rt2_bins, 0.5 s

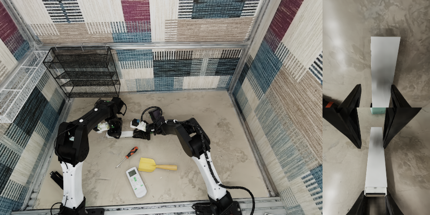R 408 86 12, 0 88 -47, 100 -1 0, 28. L 400 179 37, -1 0 -100, 100 1 -1, 44. Camera -113 -54 891, 63 -2 -78, -5 -100 -1

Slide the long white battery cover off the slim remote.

0 128 128 128 128 128 128 255 128 128 122 128 128 128 131
